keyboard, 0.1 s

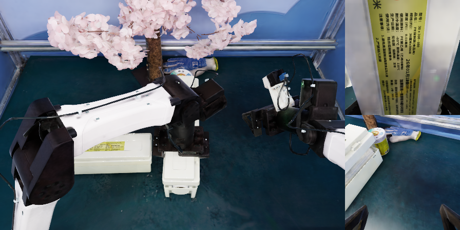R 240 588 486, -35 60 72, 91 4 41, 96. L 22 626 378, 4 99 13, 100 -4 -5, 86. Camera 739, 0 78 63, 100 0 0

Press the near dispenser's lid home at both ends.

R> d2 L> f1 x42
